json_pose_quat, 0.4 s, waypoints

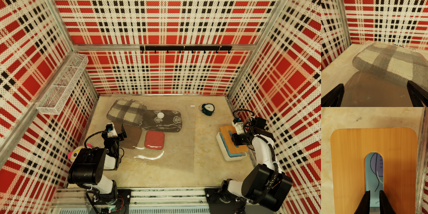R 274 -406 129, 40 3 -92, 11 -99 1, 13. L 364 331 124, 98 17 -11, 18 -98 6, 92. Camera -107 53 912, 63 -2 -78, -1 -100 1
{"right": {"position": [0.274, -0.406, 0.129], "rotation": [0.005, -0.977, -0.056, -0.206], "gripper": 0.013}, "left": {"position": [0.364, 0.331, 0.124], "rotation": [0.039, -0.742, -0.085, -0.664], "gripper": 0.092}}

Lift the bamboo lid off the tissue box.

{"right": {"position": [0.244, -0.341, 0.136], "rotation": [0.006, -0.979, -0.050, -0.195], "gripper": 0.024}}
